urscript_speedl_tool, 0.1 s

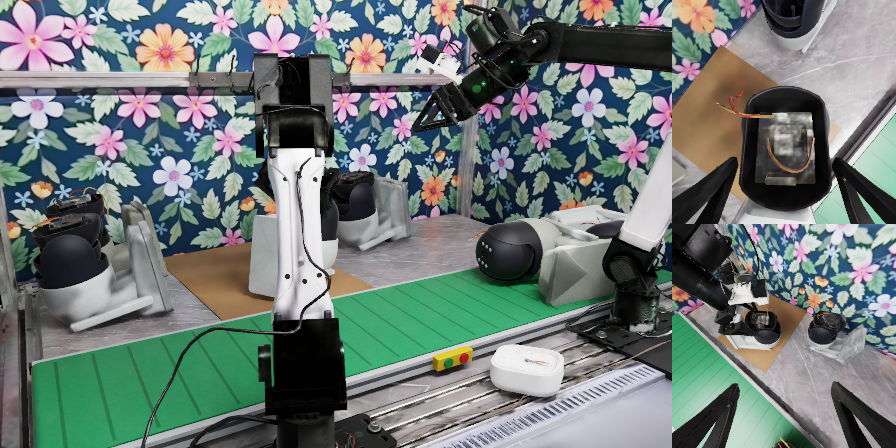R 170 95 1033, -75 58 32, 39 0 92, 95. L -61 241 1018, 16 87 46, 93 2 -36, 96. Camera 411, 0 27 96, 100 -1 0

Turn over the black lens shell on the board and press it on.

speedl(in_tool([0.000, 0.000, 0.000, 0.00, 0.00, 0.00]), a=5) # right
rq_move(0) # right
speedl(in_tool([0.000, 0.000, 0.000, 0.00, 0.00, 0.00]), a=5) # left
rq_move(0) # left
